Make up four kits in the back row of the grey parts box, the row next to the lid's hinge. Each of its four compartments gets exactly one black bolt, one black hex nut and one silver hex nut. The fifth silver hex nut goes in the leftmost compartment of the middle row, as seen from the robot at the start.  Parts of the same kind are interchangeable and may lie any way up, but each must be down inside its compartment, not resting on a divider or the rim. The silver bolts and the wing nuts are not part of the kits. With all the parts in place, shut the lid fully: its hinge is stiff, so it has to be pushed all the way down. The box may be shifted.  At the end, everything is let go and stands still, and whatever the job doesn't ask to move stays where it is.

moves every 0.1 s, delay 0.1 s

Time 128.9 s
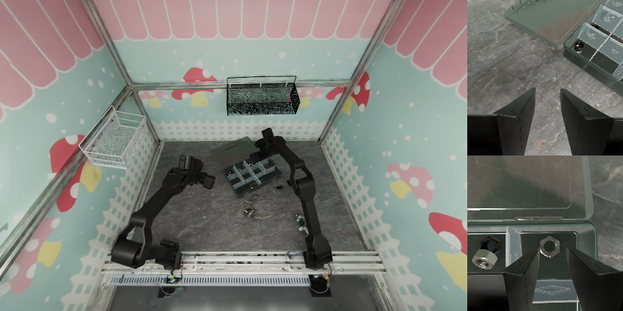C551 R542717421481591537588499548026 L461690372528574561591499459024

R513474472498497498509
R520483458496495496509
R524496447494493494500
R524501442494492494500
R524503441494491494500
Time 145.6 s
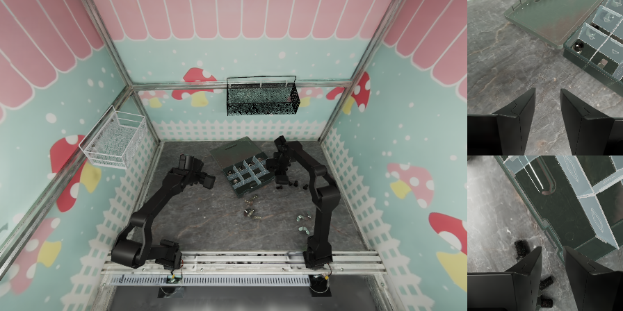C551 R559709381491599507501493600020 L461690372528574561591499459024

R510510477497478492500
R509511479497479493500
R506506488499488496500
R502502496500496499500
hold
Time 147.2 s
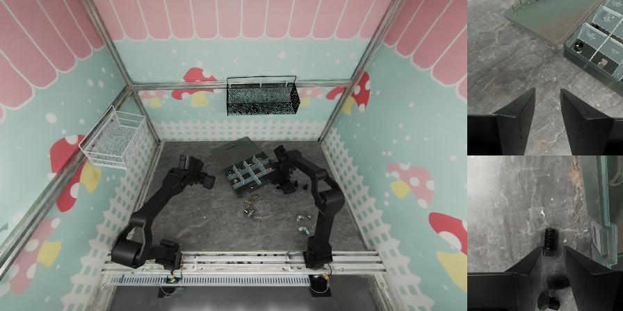C551 R563718372500600502475498597020 L461690372528574561591499459024

R500519501
R500517501
R500509500500500500479
R500503500500500500479
R501500500500501500489
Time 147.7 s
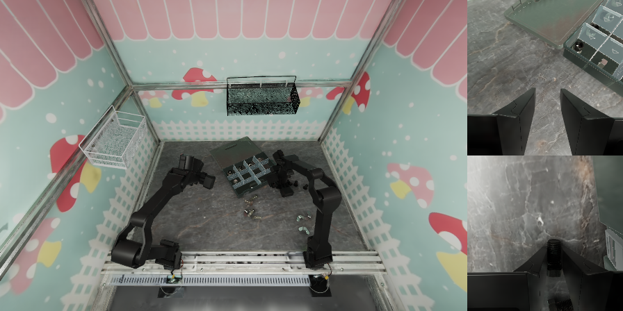C551 R563725372500600502477498597011 L461690372528574561591499459024

R500500500500501500490
R500500500500500500490
R500496500
R500491500
R500477500
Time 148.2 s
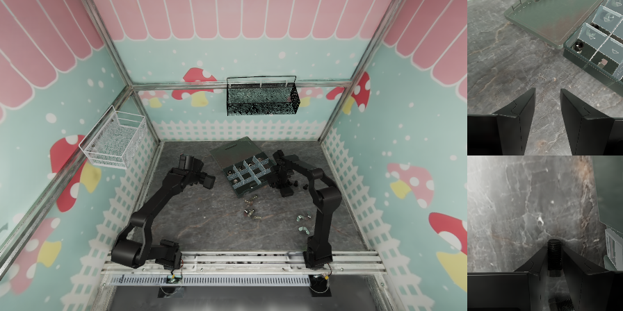C551 R563724372500600502477498597010 L461690372528574561591499459024

R500465500
R500465499
R501470499
R500483500
R500494500
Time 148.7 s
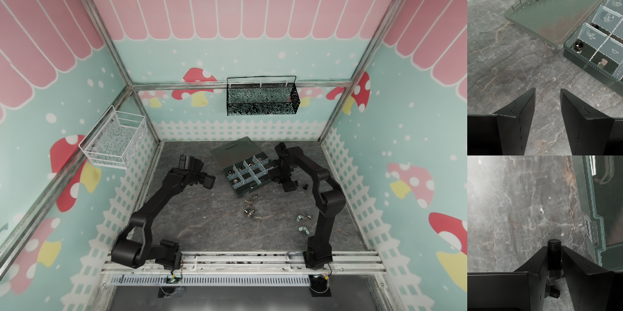C551 R563710372500600502477498597010 L461690372528574561591499459024

hold
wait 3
R487496504502509503490
R473491509504517505490
R464489512506522507490
R462491513506522508490
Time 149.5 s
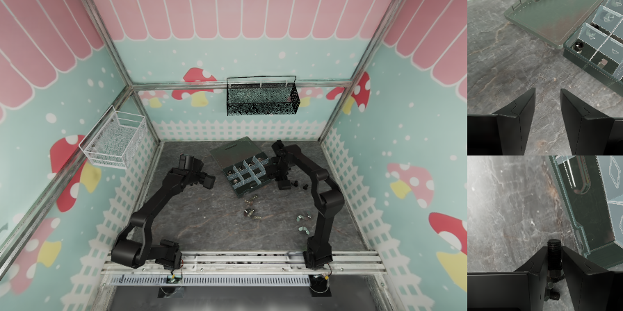C551 R557707375496600507492493599010 L461690372528574561591499459024

R460495513506523508490
R461496514507523508490
R460497514507523508490
R461498514506524508490
R461498514506524508490
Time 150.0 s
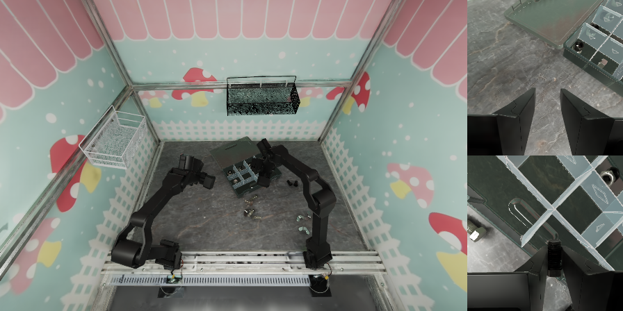C551 R537705381489597521533483593010 L461690372528574561591499459024

R460499513506523508490
R461499514506523508490
R461498514506524508490
R461498514506524507490
R461499513506523507490
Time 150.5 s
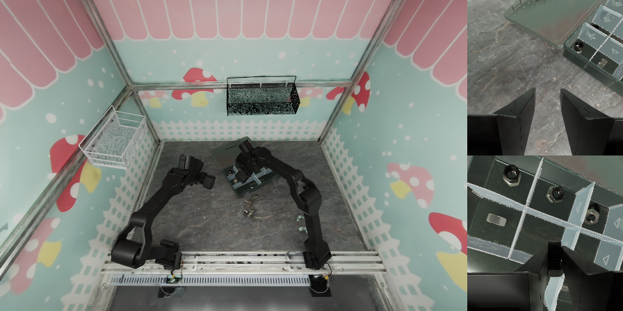C551 R517705388490593536569480569010 L461690372528574561591499459024

R462500513506523508490
R463500513506523508490
R471508513505518506490
R478516512503511503490
R488522510501505501490
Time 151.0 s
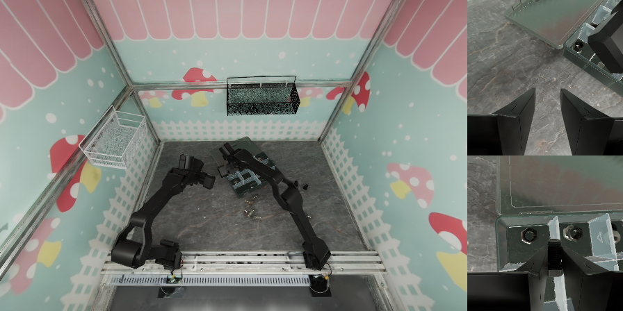C551 R500707394496587548591483538010 L461690372528574561591499459024

R493523508
R498516505500500500514
R499505502500500500508
R500499501500500500507
R500499501500500500495
